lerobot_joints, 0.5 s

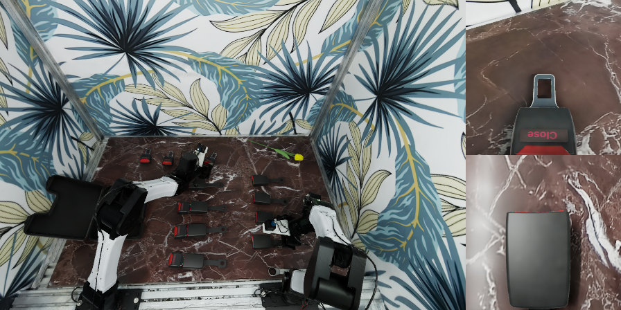R joints -20 78 41 -65 -33 -113, 178 -270 66, 1 57 -82, 100 -2 0, 66. L joints -31 129 82 18 -5 -2, 530 4 61, 78 -38 -50, -44 -90 0, 72. Camera -74 -72 894, 61 -6 -79, -4 -100 4
{"right_j1.pos": -20.1, "right_j2.pos": 78.3, "right_j3.pos": 41.4, "right_j4.pos": -64.7, "right_j5.pos": -33.2, "right_j6.pos": -113.2, "right_grip.pos": 71, "left_j1.pos": -30.6, "left_j2.pos": 129.2, "left_j3.pos": 82.0, "left_j4.pos": 18.3, "left_j5.pos": -4.7, "left_j6.pos": -1.9, "left_grip.pos": 77}

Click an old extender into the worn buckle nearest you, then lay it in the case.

{"right_j1.pos": -19.1, "right_j2.pos": 82.3, "right_j3.pos": 34.0, "right_j4.pos": -53.6, "right_j5.pos": -38.8, "right_j6.pos": -112.7, "right_grip.pos": 72, "left_j1.pos": -30.3, "left_j2.pos": 136.6, "left_j3.pos": 88.9, "left_j4.pos": 18.3, "left_j5.pos": -3.8, "left_j6.pos": -1.8, "left_grip.pos": 77}
